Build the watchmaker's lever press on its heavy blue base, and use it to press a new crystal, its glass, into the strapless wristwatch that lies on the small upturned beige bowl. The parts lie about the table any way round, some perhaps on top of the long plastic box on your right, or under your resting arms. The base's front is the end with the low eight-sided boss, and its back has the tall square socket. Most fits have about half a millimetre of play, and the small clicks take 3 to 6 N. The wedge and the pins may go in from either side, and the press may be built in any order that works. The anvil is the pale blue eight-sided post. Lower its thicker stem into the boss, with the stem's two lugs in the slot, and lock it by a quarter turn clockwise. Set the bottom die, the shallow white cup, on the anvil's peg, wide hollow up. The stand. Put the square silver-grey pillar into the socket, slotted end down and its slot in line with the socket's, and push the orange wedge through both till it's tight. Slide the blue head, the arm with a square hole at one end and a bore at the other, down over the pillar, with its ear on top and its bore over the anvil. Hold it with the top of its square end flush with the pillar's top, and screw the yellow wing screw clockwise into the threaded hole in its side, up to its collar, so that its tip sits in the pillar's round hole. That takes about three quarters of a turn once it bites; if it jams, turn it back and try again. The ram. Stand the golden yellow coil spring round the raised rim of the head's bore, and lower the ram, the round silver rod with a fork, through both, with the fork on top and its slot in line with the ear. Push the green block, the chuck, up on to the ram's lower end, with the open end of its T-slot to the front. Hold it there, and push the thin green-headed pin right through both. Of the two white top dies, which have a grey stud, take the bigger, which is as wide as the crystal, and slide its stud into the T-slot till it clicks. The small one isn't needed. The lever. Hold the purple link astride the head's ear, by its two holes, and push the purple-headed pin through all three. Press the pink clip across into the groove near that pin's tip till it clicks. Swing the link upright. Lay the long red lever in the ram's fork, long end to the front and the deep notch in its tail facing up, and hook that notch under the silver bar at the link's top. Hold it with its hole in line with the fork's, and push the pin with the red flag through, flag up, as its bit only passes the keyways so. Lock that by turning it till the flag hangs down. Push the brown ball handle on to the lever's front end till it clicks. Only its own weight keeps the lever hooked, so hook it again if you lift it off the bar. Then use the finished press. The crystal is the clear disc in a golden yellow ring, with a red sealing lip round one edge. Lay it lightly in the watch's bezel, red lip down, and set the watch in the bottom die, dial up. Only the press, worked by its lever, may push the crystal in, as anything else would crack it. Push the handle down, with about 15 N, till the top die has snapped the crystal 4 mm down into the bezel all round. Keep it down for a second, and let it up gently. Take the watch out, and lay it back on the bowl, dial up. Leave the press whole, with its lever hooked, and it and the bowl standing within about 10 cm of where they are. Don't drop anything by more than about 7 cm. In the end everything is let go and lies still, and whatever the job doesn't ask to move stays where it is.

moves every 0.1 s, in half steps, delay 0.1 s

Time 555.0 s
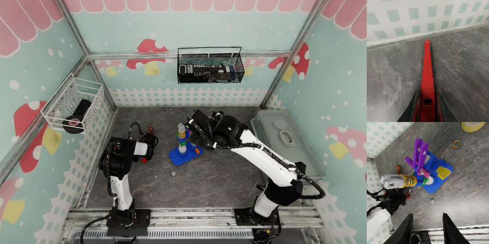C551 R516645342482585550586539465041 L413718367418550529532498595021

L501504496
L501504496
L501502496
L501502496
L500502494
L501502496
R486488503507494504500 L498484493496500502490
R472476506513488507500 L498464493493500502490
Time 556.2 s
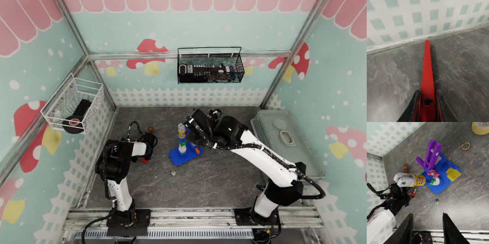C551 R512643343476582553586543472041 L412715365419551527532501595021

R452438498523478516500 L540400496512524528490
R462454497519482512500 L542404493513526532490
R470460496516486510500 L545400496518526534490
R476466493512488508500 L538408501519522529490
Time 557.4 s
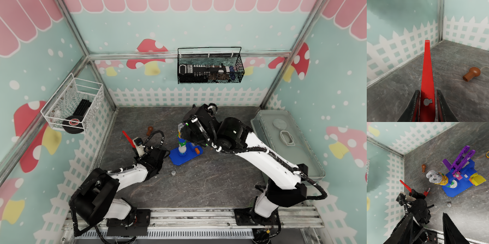C551 R503632342460570559584554491040 L436688359432523570573508568021

L537414491524516515490
R500506500 L544404489526518514490
R501508501 L548400488527520512490
R500510500 L557402475526528519490
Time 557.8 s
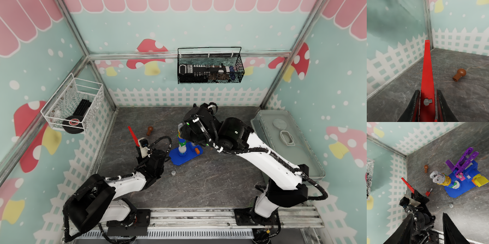C551 R502631342459569560583556493040 L443681357441513580581514557021

R501508501 L563402472526534519490
R500504500 L563400474526534519490
R500500500 L565402476524536518490
L572404477523538519490
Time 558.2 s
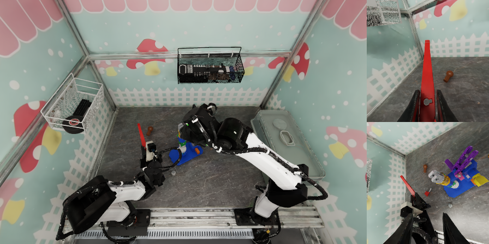C551 R502632342460570559583555493040 L453674352457501590587525542021

L577410477520540522490
L581412475520542522490
L581414473520544522490
L583414471520544522490
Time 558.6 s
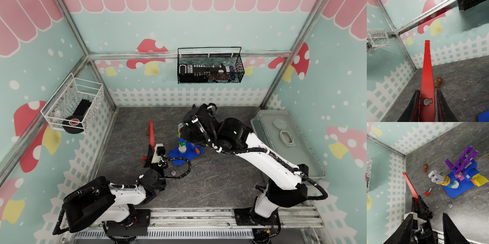C551 R502632342460570559583555493040 L464668349474494596590536527021

L583414471519544521490
L565428479516534515490
L569426480516532512490
L574422480516532512490
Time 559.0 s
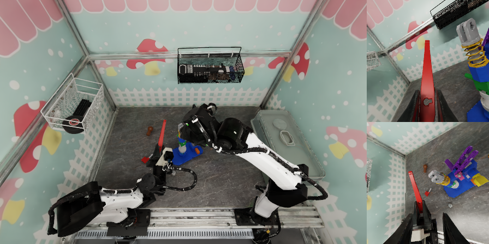C551 R502632342460570559583555493040 L476661344497487599587548509021

L569422480516530507490
L560420480517526502490
L553422482516522498490
L550424482514520497490
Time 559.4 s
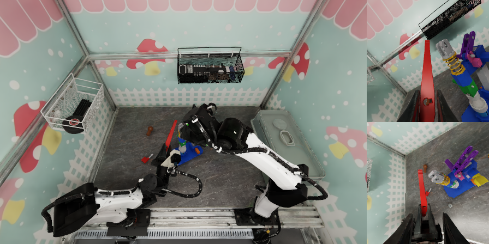C551 R502632342460570559583555493040 L485657342511485598583556499021

L543424483513516493490
L532430487512514490490
L527434489511510488490
L524436490511508486490
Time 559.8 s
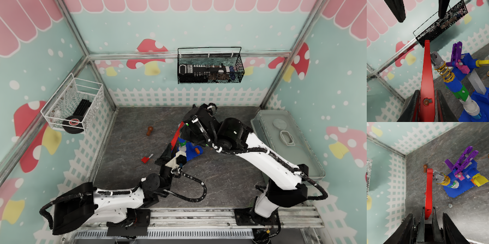C551 R502632342459569559583555493040 L491654340518485597580559495021

L524434490511508483490
L522436491511508483490
L520436491511506483490
L518438492509506481490
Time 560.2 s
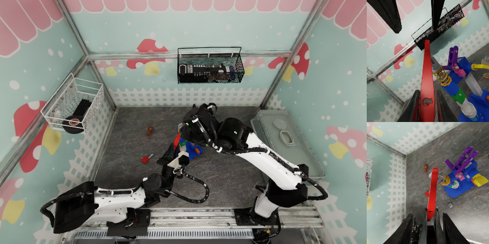C551 R502631342459569560583555493040 L493652339520484597580560493021

L515440493509506481490
L508442494509504481490
L506444494509504481490
L506446494509504481490
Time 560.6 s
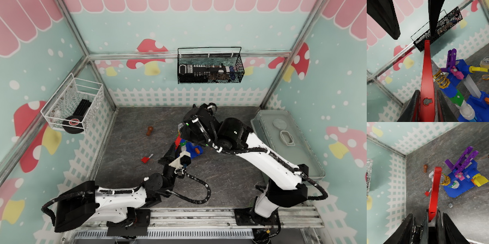C551 R502631342459569559583555493040 L495651339521484596580560492021

L503444494509504481490
L503444494509504481490
L503450494508504483490
L500464494507502487490
L498478496504502493490
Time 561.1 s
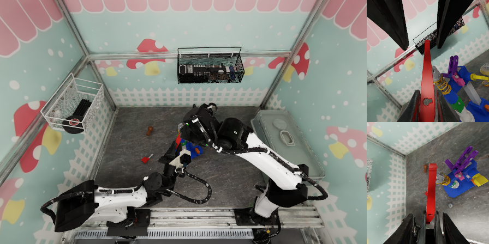C551 R503631342460569559583555493040 L496647339521481596582556493021

L497488497
L499494499
hold
hold
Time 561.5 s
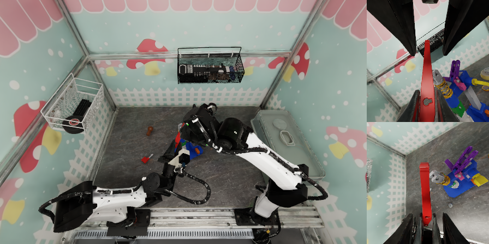C551 R503631342460569559583555493040 L496644338521478595585553493021

L501504501
L501504501
L501504501
L501504501
L501504501
L501504501
L501504501
R488506513503498503500 L501504501
R476510522506496506500
R472512523506496506500
R475520523504496504500
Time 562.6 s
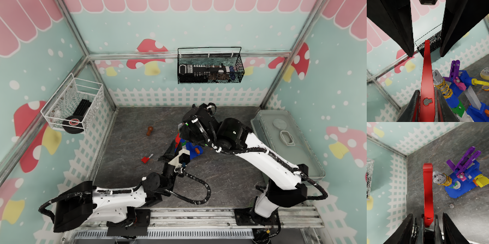C551 R501632343458568560583556493040 L496644338521478595584553493021

R479520525503496503500
R482526524
R485520519
R485522516
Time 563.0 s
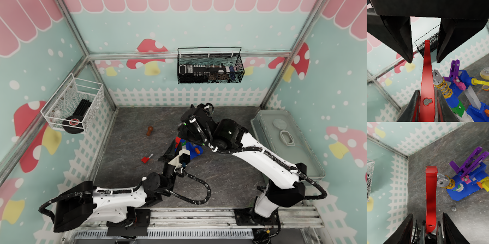C551 R499634345457567561582557494040 L496644338521479595584554493021

R486526514
R488530516498498496500
R489530517
R492522514
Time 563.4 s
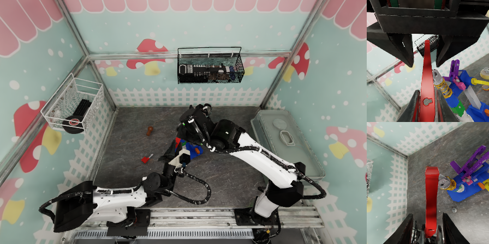C551 R498636346458567561582557494040 L496644338521479595584554493021

R493518513
R493516510
R493516507
R493516507
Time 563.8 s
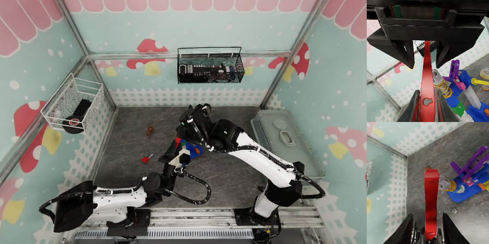C551 R498636347458567561582557494040 L496644338521479595584554493021

R494516506
R494514506
R496508504
R497504503
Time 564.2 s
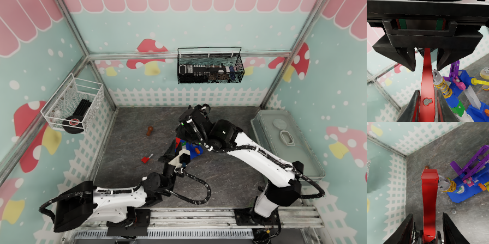C551 R498638348458568560583556495040 L496644338521479595584554493021

hold
hold
R500500500500500500466
R501500499500500500466
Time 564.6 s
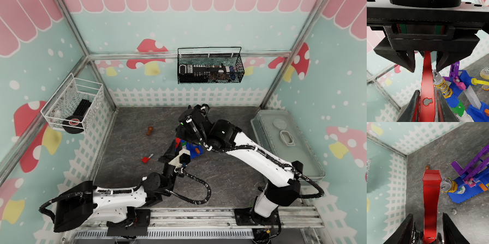C551 R497638348457568560583556495040 L496644338521479595584554493021

R501500499500500500482
R497498497499500501490
R499498499499500501490
R499498499499500501490
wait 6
L501502499500500500515
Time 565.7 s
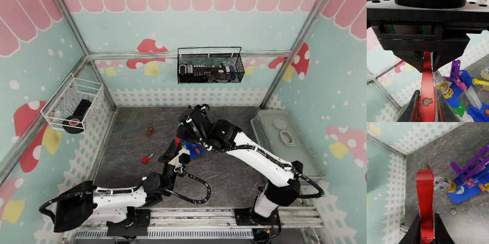C551 R498639348458568560583556495017 L496644338521479595584553494021

L501502499500500500515
L499500499500500500512
R503492500 L494500500
R504490501 L486500492500494497500
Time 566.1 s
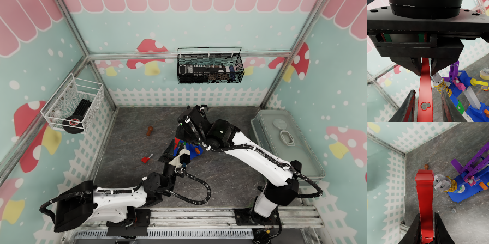C551 R497640348457569559583556495017 L496644338522478595584554493034

R504492501 L477500484500490497500
R504496501 L474508464498492496500
R504496501 L465518450496490496500
R504496501 L461512460494492486500
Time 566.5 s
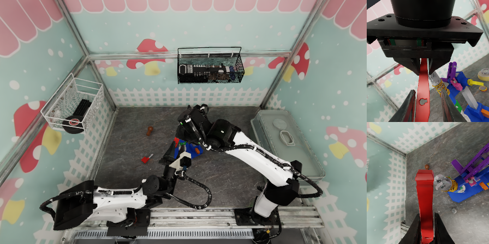C551 R497639348457569559583556495017 L497644334524477594584554492034

R504496501 L458494480492492476500
R504496501 L452476498492490465500
R504496501 L452470504491490461500
R503496500 L451462505489492454500
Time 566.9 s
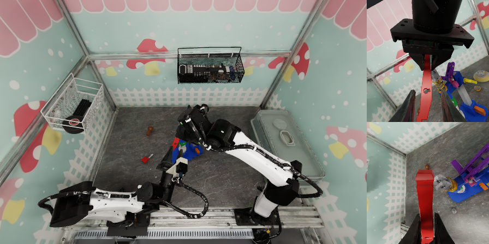C551 R497639348457569559583556495017 L495643329523477594587548491034

R503496500 L451456505489492448500
L448454508489494445500
L449460510487494447500
L448466511486494448500
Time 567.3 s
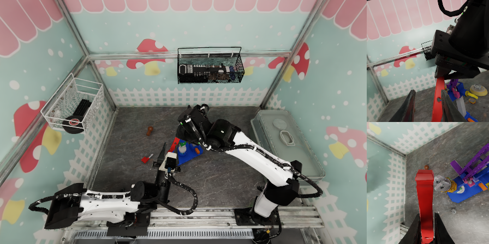C551 R497639348458569559583556495017 L489634329516474595597523490034

L449470513485494449500
L450480518485494449500
L451486522483494451500
L453504532479494452500
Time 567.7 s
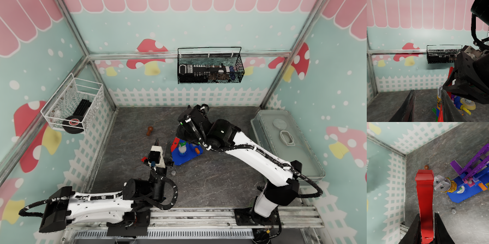C551 R497639348458569559583556495017 L482626330510474596599496489034

L453516541476494452500
L455546551471492464516
R501496501503500500490 L460572556468492478516
R501496501 L469592559467492488509
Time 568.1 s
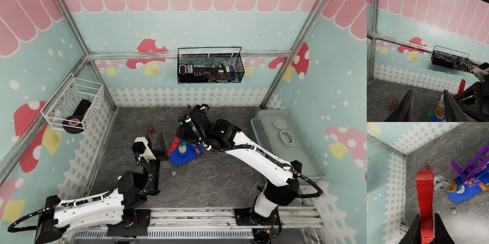C551 R497639348458569559583556495017 L473625336500481598596471494045

R501496501 L485580541474496495500
R500496503508496494490 L484578537474498495500
R500498506514494491490 L477580536473498496500
R500498506518494487490 L467582540472494495500
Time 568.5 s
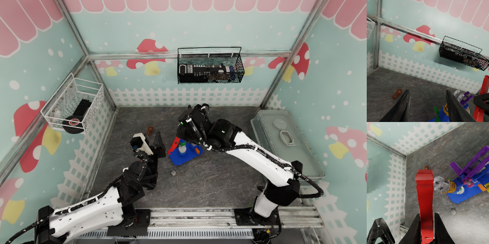C551 R498638349459568561583555495017 L469635343497493600594467501049

R500500508522492482490 L461586538470492491500
R497504506525490477490 L463590533469494487500
R494508506525488474490 L461586526470494485500
R496508504528488471490 L458588524467494480500
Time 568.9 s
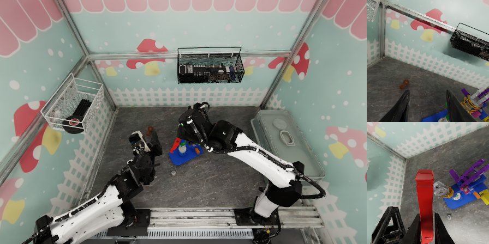C551 R499637349461565566587549503017 L463647350493507599593464509049

R499506504529488470490 L457592522465492475500
R499506504526490473490 L462582516470492477500
R499502504529488470490 L464578515470492471500
R499500504533488465490 L464574512469492465500
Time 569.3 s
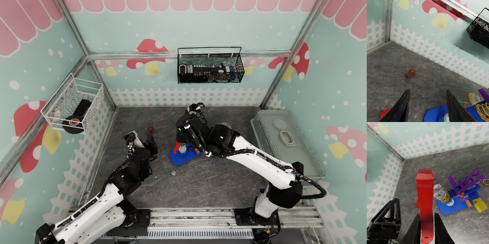C551 R499637349466561571592537513017 L457658354492524597588457518049

R501502501534486461490 L461570515471490458500
R501500501537486458490 L468560513473490453500
R503500503537486458490 L479546513476490450500
R503498503537488455490 L483534515478490448500
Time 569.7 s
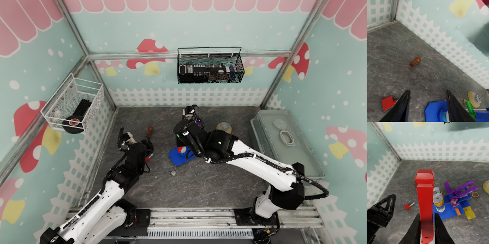C551 R499637348470555578595517524017 L450669357494540591578445530049

R501496501537488455490 L488522516482490447500
R503496500536490454490 L490518516482488447500
R504498501534490453490 L495518517480488448500
R504496501534490453490 L496516518479486450500
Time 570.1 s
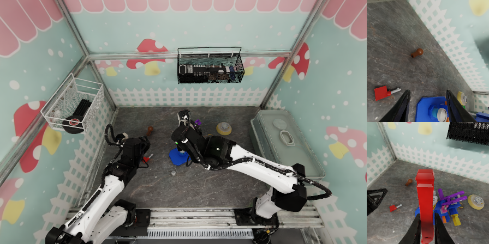C551 R500636348475548584595496531017 L448674359500550587563432539049

R504496501533490451490 L496518518475484451500
R503496500533492451490 L498520517473482453500
R501496501531492453490 L499528516469480457500
R501498501530492451490 L499534513467478460500
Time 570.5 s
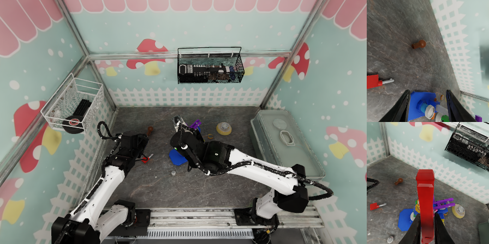C551 R501635347480539590588467534017 L448677363510561579540425553049

R499498504530494451490 L497540509462476464500
R496494504531494450490 L493544504460476467500
R490492504530494451490 L493550499458474471500
R489492506530494451490 L491554495456472474500
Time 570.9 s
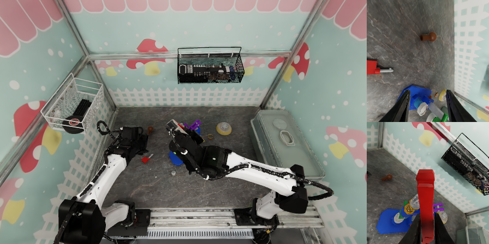C551 R501635347485530594576443531017 L449683366516572567521431569049

R483486509530494451490 L493560487451472479500
R479488513530494451490 L491560483450472483500
R469484518531494453490 L488562478449470487500
R461486524531492453490 L487564471447470489500
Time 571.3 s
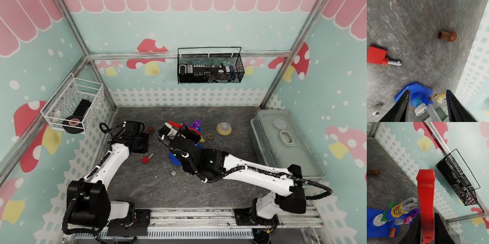C551 R500632349487520597560424524017 L451691366519584551506447585049

R451490531534490453490 L486564465446470493500
R443500537534488453490 L486562459446470496500
R440514540533486451490 L485558455446470498500
R444520541530482451490 L485556452446472501500
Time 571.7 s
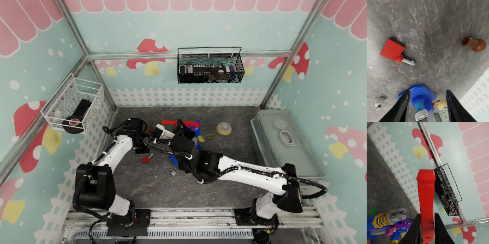C551 R496627351486508599544411514017 L451699364520592534495466594049

R455518529523484464490 L483542459458478504500
R461526521519480466490 L482534461465482505500
R464534515516480468490 L484528462469484506500
R465544516512480467490 L484526465472486506500
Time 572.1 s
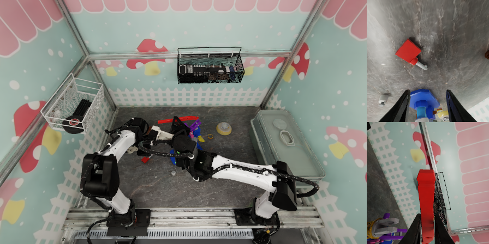C551 R492628356482499598525403504017 L451705360519597517486486598049

R471538513508482474490 L482522472476488508500
R473536511505484480490 L482520472480490509500
R475540506504486482490 L484516476482492508500
R478546506502486483490 L482518478483492509500
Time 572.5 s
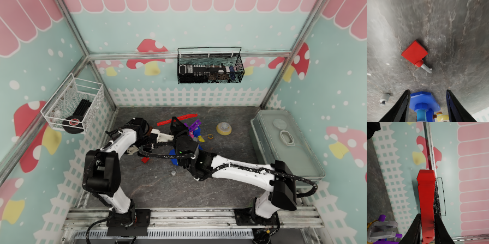C551 R491630357476498597514401501017 L451707359519598511482492598049

R480546506502486483490 L484520479482492508500
R483544509502486483490 L484520476482492508500
R483534506501488487490 L485516478483494509500
R485526505501490493490 L484512479486494509500
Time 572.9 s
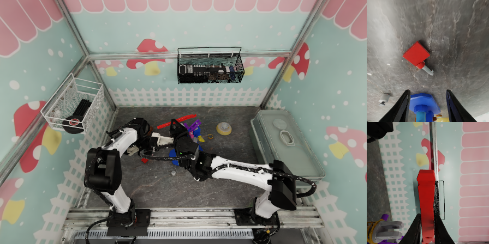C551 R490634358473499596507400501017 L451708359519598508481495598049

R484520502501492496490 L484510479487494507500
R486520503500492497490 L481510479489494509500
R487520502500492497490 L482512478489496509500
R487520502500492497490 L485510481490496507500
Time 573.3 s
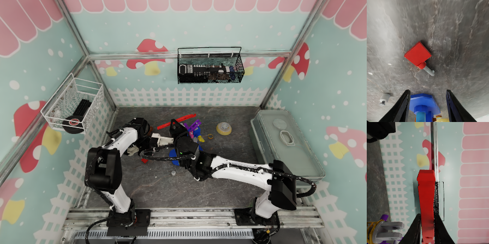C551 R490635358472499596505400500017 L451708358519598506480497598049

R489518503500494497490 L487510485492498506500
R492514503 L490506490494498506500
R494510503 L491504495
R494510503 L494502497
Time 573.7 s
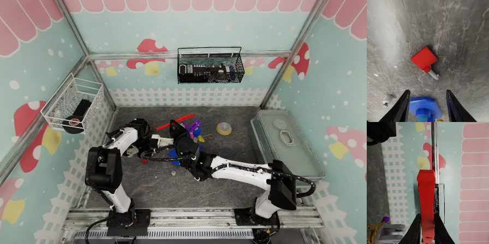C551 R489636358469499595504400500017 L450709356516599503479501598049

R496510502
R499508501
hold
hold
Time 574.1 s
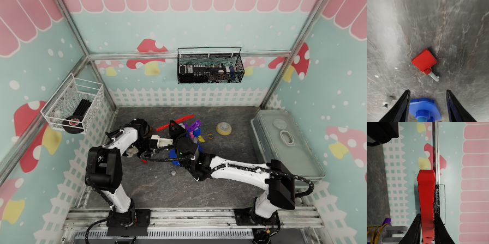C551 R488637358469499595504400500017 L449709356515599502479501598049

R503506500
R504512501500500494490
R507516501500500494490
R509512503
R506502500
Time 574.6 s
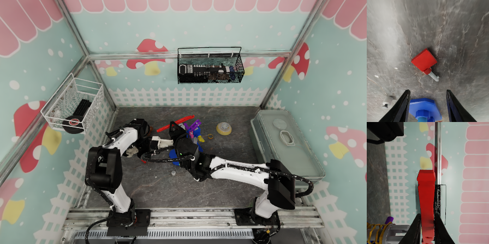C551 R489640358469501595501400501017 L449709356515599502479501598049

R503494500
R501488499
R501490499
R501490499
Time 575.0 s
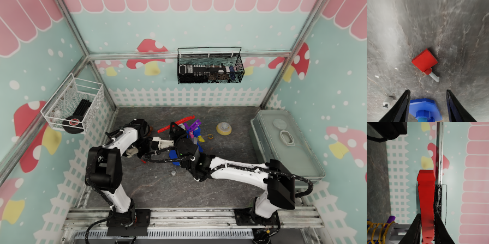C551 R489641359469501595500400501017 L449710356515599502479501598049

R501490499
R501492499
R501492499
R501492499
R501492499
R503492500
R503492500
R503492500
R503492500
R503494500
R503494500
R503494500 L499518504503500500500
R501494499 L496536507506500500500
R501496499 L496546504
L496546504
